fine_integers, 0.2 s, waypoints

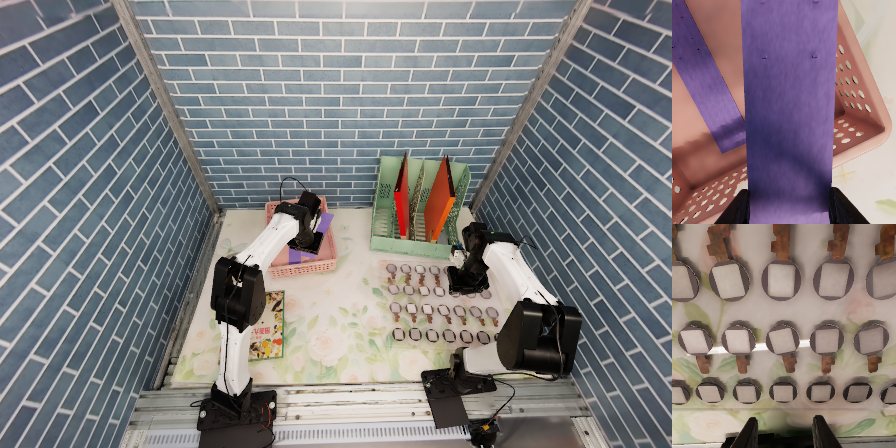R 215 -354 133, -1 1 -100, -16 -99 -1, 33. L 417 86 143, 24 -14 -96, -40 -92 3, 46. Camera -139 68 891, 66 -8 -75, -11 -99 1
21481,-35407,13337,-31256,2467,110,3292,41664,8635,14296,29663,-6163,4058,4646

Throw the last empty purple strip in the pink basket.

21455,-35402,13334,-31254,2479,114,3192,44947,9622,12907,30852,-2205,3943,4234
